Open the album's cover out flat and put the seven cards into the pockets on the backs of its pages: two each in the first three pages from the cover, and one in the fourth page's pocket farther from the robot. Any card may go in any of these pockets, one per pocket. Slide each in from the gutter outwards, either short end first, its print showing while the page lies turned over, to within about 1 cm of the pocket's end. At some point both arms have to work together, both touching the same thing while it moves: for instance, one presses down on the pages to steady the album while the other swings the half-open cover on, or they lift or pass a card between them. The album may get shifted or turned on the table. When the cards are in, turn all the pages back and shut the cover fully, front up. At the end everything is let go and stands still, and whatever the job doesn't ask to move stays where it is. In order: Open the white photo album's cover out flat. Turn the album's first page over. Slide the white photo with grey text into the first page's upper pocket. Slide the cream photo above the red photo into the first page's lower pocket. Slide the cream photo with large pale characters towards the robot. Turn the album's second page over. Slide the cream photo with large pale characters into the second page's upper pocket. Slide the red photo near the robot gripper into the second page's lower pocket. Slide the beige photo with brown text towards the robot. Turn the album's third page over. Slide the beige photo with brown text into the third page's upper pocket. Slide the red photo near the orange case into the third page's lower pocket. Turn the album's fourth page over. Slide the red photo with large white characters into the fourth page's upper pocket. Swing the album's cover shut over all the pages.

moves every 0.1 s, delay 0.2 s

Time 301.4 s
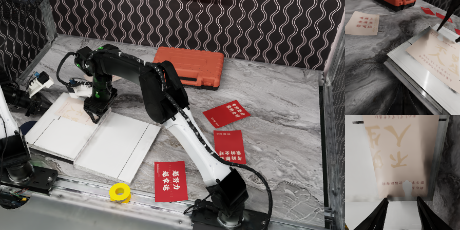C544 R438718478481598506536501593056 L397728496581557517534480408000

hold
R501503500
R501507500
R501512500
R502516500
R501514500
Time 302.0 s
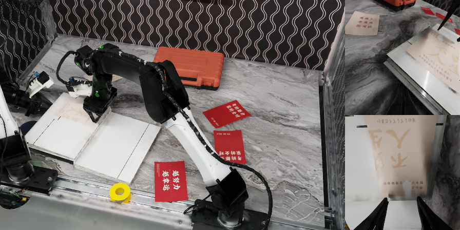C544 R438718478480598507536501593056 L397728496581557517534480408000

R501509501
R501510501
R501511500
R501511500
R501511501
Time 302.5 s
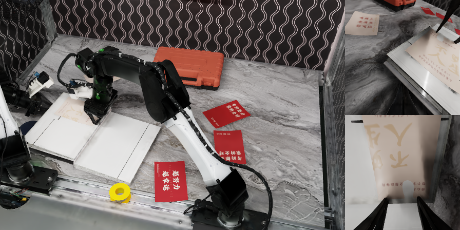C544 R438719478480598507536501593056 L397728496581557517534480408000

R500511501
R498511502
R497511502
R495511503
R494513503
R494516502498500498500
R498519499497500496500
R500520497497500496500
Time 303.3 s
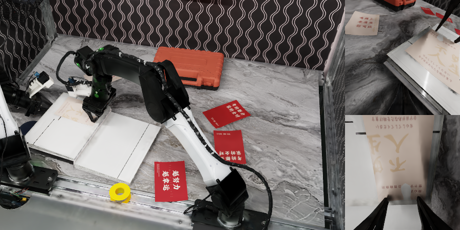C544 R436718479477597509536500593056 L397728496581557517534480408000

R502519495497500496500
R502520495497500496500
R500500500500500500500
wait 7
R502500498
R505499497
R507499496
R509499495498500499500
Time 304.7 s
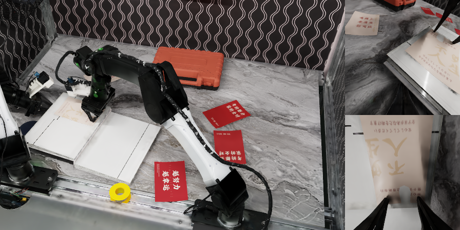C544 R435718480477597509536499593056 L397728496581557517534480408000

R507499496
R508499496
R509499494
R508500495
R505500497
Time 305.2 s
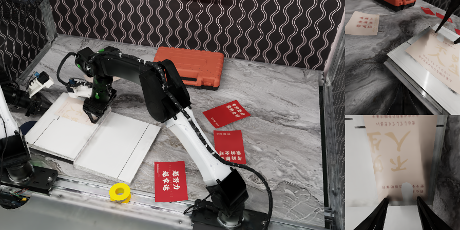C544 R437719478478597508535501594056 L397728496581557517534480408000

R503500500
R503501500
R503502500
R503503500
R503504500
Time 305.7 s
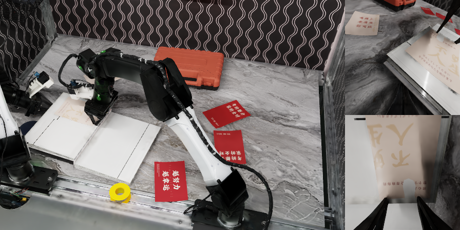C544 R438719477477597508535500594056 L397728496581557517534480408000

R503506500
R503505500
R503505500
R503505499
R503505500
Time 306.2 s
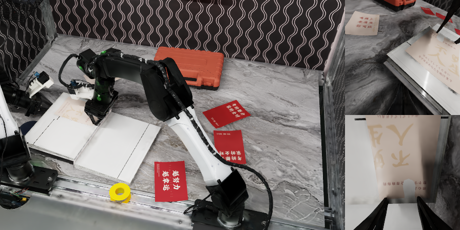C544 R438719477477597508535500594056 L397728496581557517534480408000

R503505500
R503505500
R503505499
R500500500500500500500
hold
R500499500
